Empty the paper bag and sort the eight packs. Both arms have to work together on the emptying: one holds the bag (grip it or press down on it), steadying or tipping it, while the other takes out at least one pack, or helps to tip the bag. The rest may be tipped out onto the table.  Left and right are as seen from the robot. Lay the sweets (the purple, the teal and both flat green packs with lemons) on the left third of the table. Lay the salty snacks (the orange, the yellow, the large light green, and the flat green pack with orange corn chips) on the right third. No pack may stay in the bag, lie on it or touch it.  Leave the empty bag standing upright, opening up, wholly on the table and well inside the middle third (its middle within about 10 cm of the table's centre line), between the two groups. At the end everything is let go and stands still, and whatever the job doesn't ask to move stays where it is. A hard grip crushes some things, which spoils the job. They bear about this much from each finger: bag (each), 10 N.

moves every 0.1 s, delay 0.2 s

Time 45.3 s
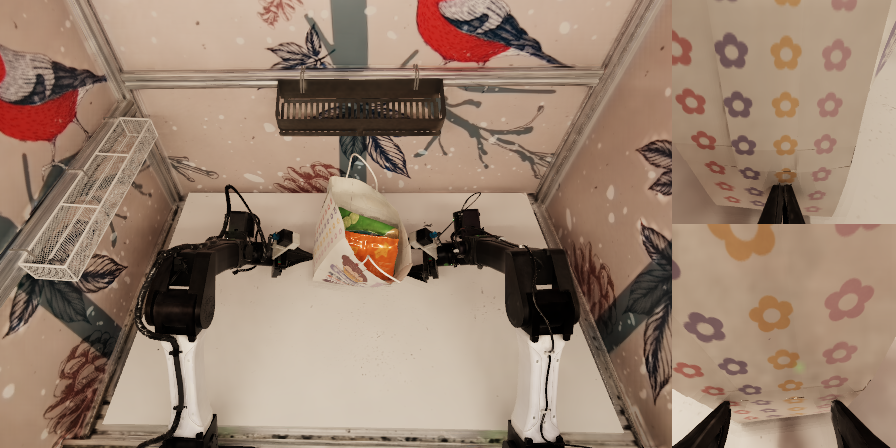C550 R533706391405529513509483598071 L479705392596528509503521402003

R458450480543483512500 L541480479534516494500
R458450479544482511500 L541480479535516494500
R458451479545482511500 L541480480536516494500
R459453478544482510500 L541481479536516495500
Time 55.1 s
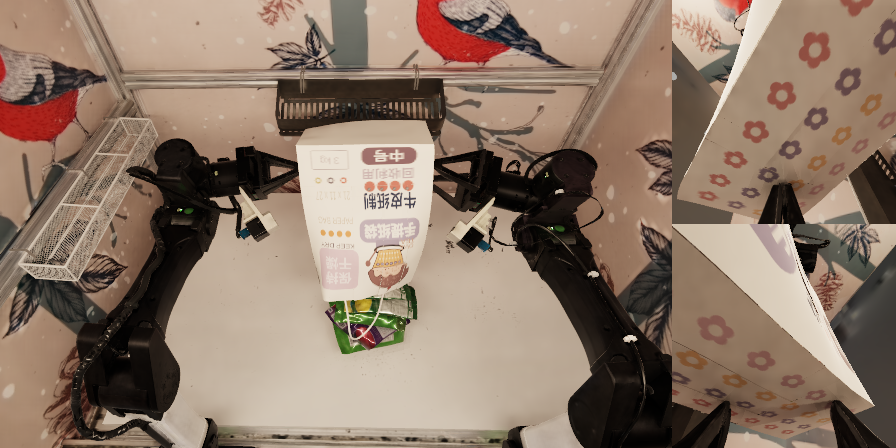C550 R536613368404489525499409458071 L482612376599495512499590545003

R479478482497492500500 L526480483493507499500
R478489484497492500500 L526490486493507499500
R479495486497492500500 L526496487493507500500
R479499487498492500500 L526500488494507500500
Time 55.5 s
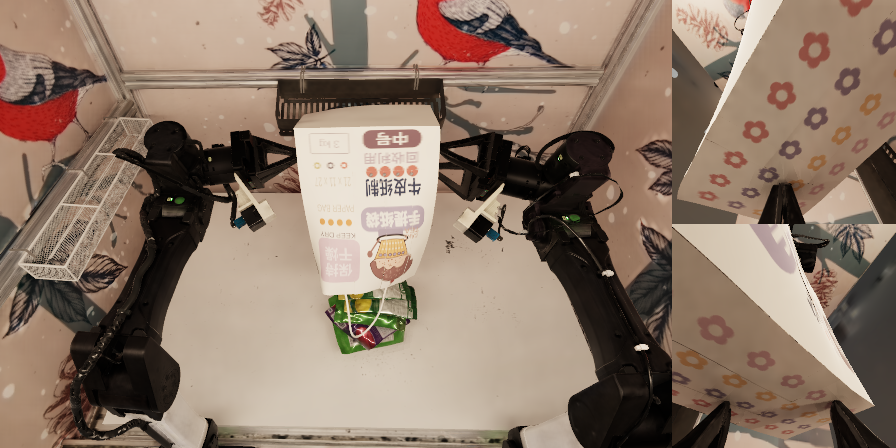C550 R536604366404490526499409459071 L482604374599495511500590543003

R479499487500492500500 L526500488496507499500
R479498487501492500500 L526499488497507499500
R479498486501492500500 L526499488498507499500
R479498486501492500500 L526499488498507499500
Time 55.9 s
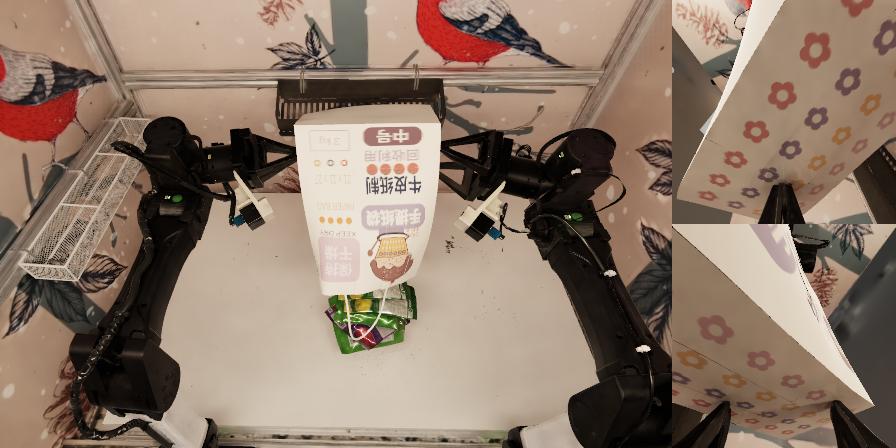C550 R536604366404490526499407462071 L482604374599496512499592540003

R479498486501492500500 L526499488498507499500
R479498486501492500500 L526499488498507499500
R479498487501492500500 L526499488498507499500
R479498486501492500500 L526499488498507499500
R479498486502492500500 L526499488498507499500
R480498486498492500500 L526499488494506499500
R481498486494492501500 L525498488490506499500
R483498486486493502500 L525498489482505499500
R484497486481493502500 L524497489477504498500
R485498486477494502500 L524497489473503498500
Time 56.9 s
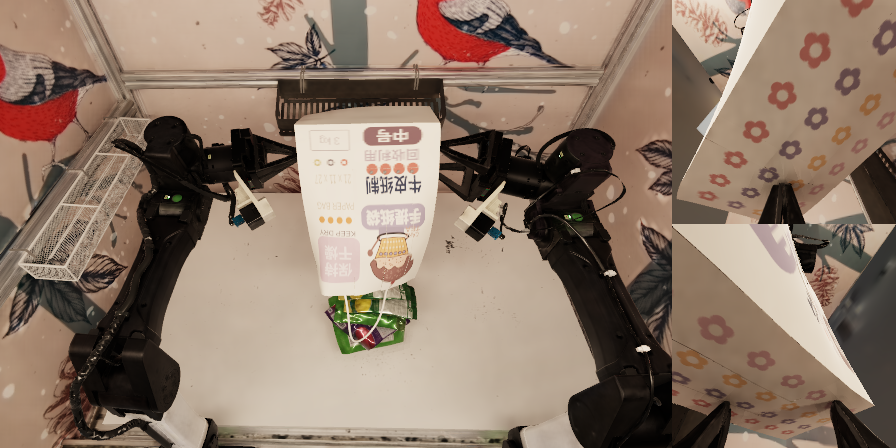C550 R536605366404491526500406466071 L482604374599497512499593536003

R486498487475495502500 L523498490471502499500
R487500488475495502500 L522499491470501499500
R487502489474496502500 L522501492470501499500
R487507492473496502500 L522507495471501499500
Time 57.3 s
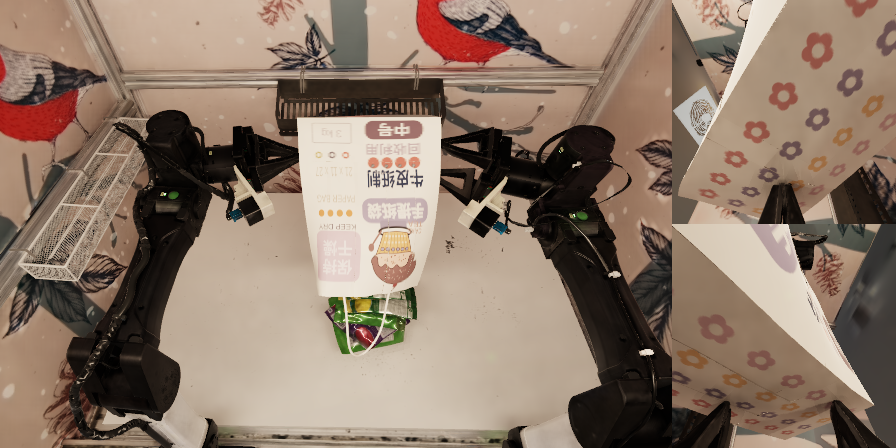C550 R537605366404493528503401487071 L482604374599500513498599514003

R486510494472496501500 L521510497473501500500
R486511496472495501500 L521512499477502500500
R486512498472495501500 L521514500480503500500
R486516502471495501500 L521518503481503500500
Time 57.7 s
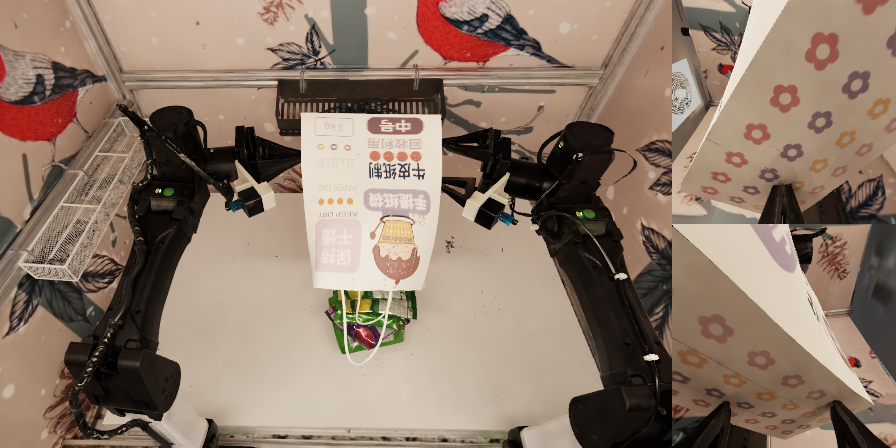C550 R537605365405497530506401511071 L483605374599504517498599490003

R486518503470496501500 L522521504482504500500
R485518503470496500500 L522521504483505500500
R485517502471496500500 L523521503484505500500
R485519503471496500500 L523522503484505500500
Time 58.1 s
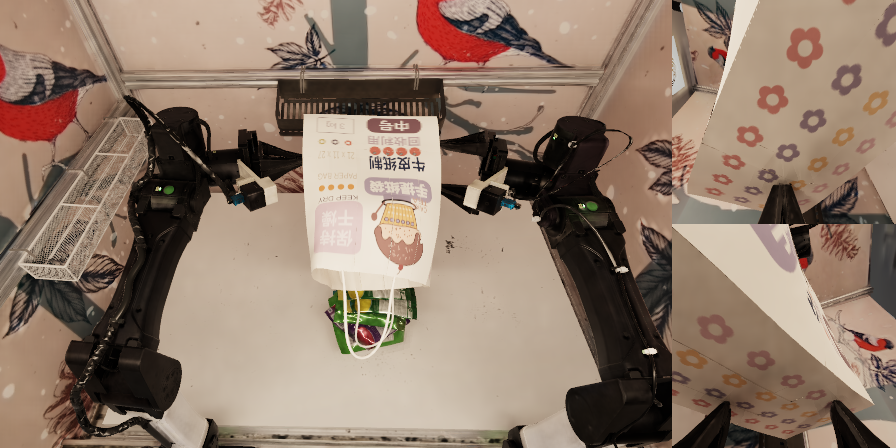C550 R537608367405503530508407536071 L483609375598507518498597475003

R485521503471496500500 L523524503484506500500
R484525504470497500500 L524527503484506500500
R484527505470497500500 L524530504484507499500
R484530505470497500500 L525533504484507499500
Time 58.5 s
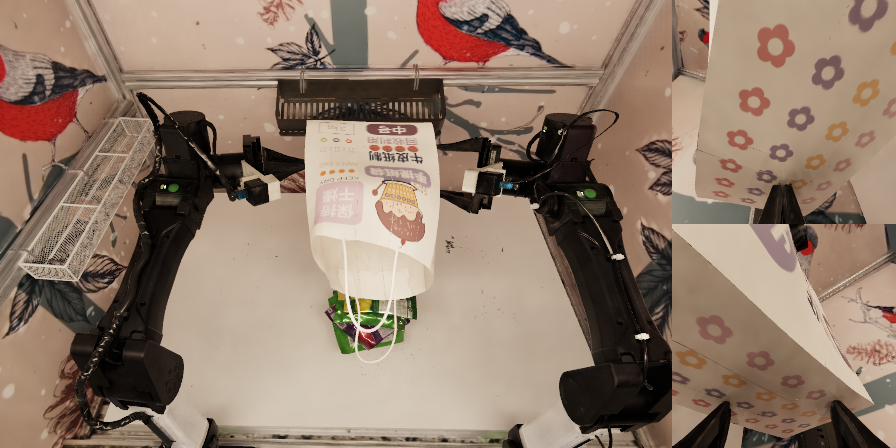C550 R537612370405509529510420559071 L483614378598510519498593463003

R484531505471497500500 L526536505484507499500
R483531505471497501500 L526537506484507499500
R483529504472496501500 L526537506485507499500
R483526504473496501500 L526536505485508499500
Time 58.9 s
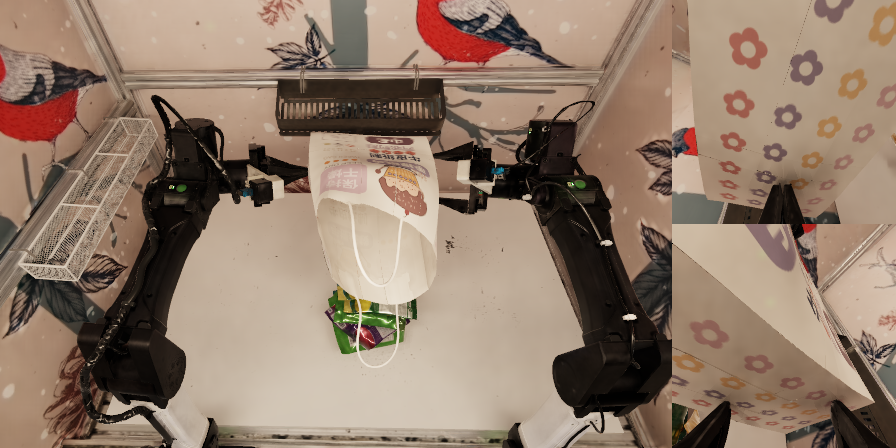C550 R538621374405516527512440579071 L483621381597513518498587451003

R482525504474496501500 L527537505485508500500
R482524503474496502500 L527537505480508500500
R482523502474496502500 L528538504475508500500
R481521502475496502500 L528536503471507499500
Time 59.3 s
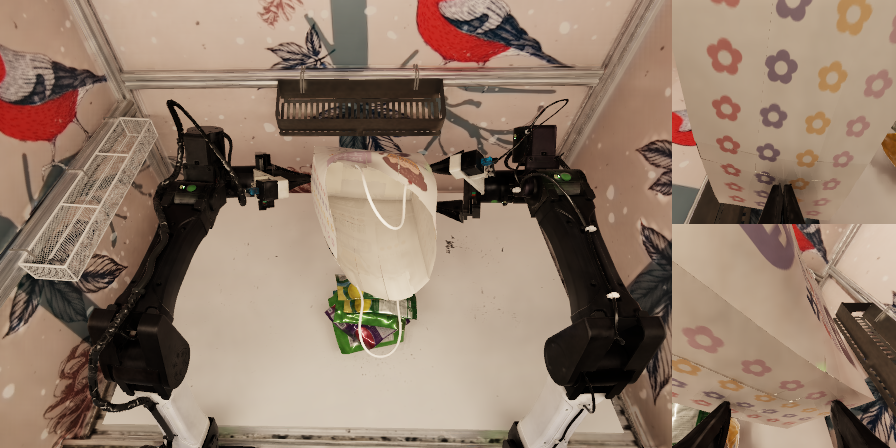C550 R538631378405522523514464592071 L484630385597516517498581441003

R481519502475496503500 L528534502470507499500
R480518501475496503500 L529533500469507499500
R480516501477496503500 L529531499470507499500
R480510499483496503500 L529526495474508499500
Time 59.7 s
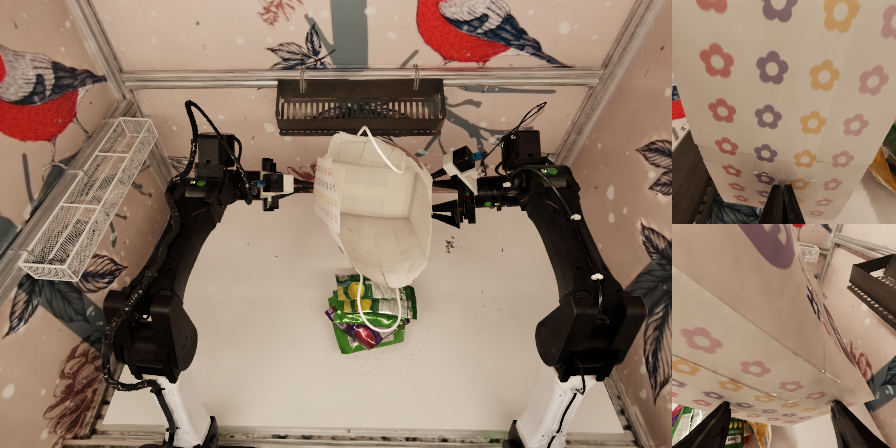C550 R538640382405526519517490598071 L484639390597520515498566425003

R480507498486495504500 L528523492477508499500
R480504498488495504500 L528520491479508498500
R480503499490495504500 L528519490480508498500
R480503499491495504500 L528518490481508498500
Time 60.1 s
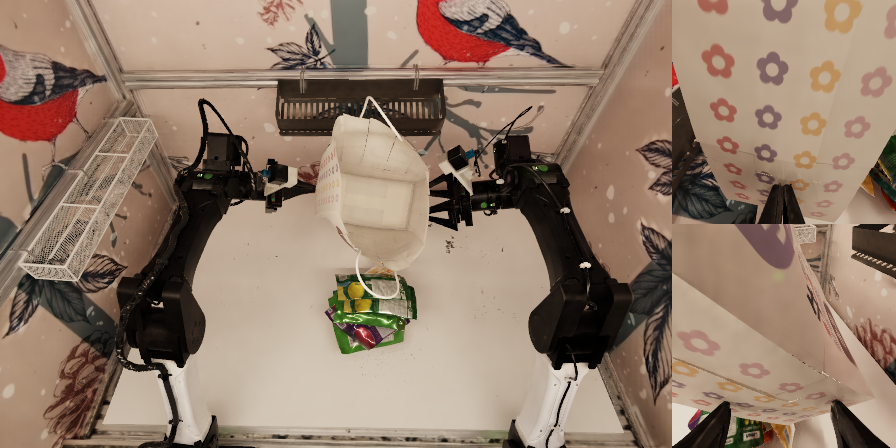C550 R538645384406529515519510598071 L485645393596524512498550414003

R481502499492495505500 L528516489482509498500
R481501499493495505500 L528515489483509497500
R481501499494495505500 L528515488484509497500
R481500499495495506500 L528515487485509497500
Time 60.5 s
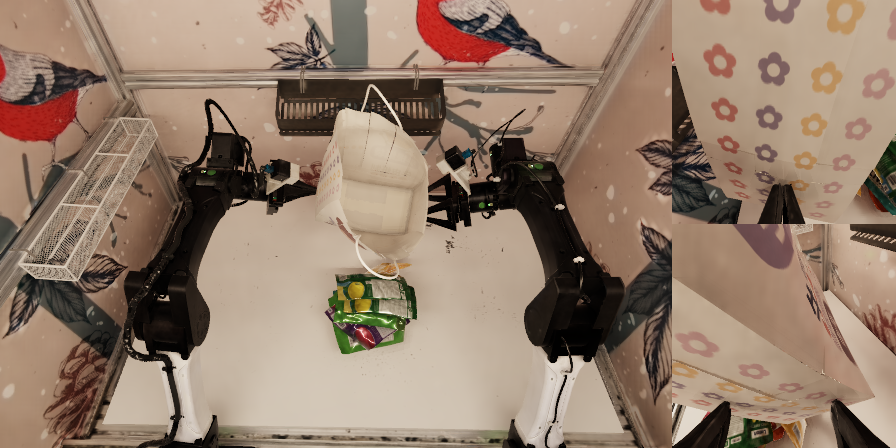C550 R539649386406530513520521596071 L485648395596526510498541409003

R481497499497495506500 L528511486487509497500
R480494498499494506500 L528508485489509496500
R481493498501494506500 L528507485490509496500
R481493498502494506500 L528507485491509496500
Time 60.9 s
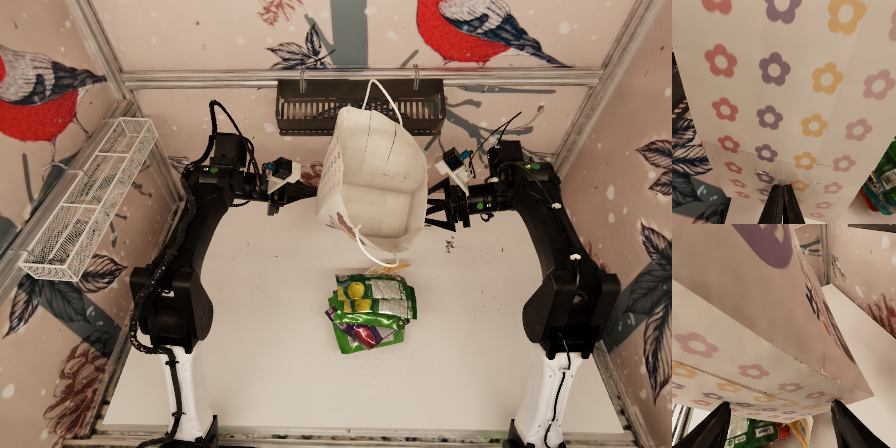C550 R539651386406531512521528594071 L485650396596527508498535406003

R481493498502494505500 L528507485492509496500
R481493498502494505500 L528507485492509496500
R481493498502494505500 L528507485492509496500
R481493498503494505500 L528507485493509496500
